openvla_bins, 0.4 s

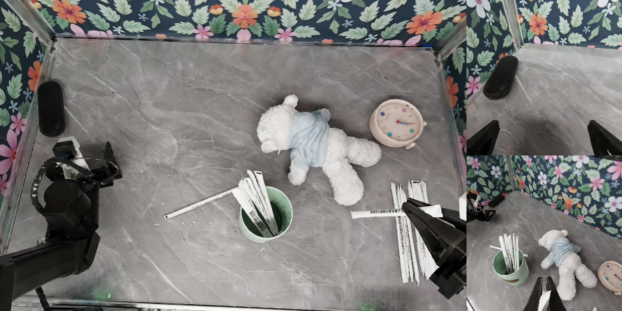R 232 70 391, -53 -56 64, 80 -57 17, 6. L -341 -10 712, -22 -79 57, 97 -19 12, 96. Camera 762, -1 -31 -95

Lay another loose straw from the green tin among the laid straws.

176 132 180 57 162 160 12 128 128 128 128 128 128 255
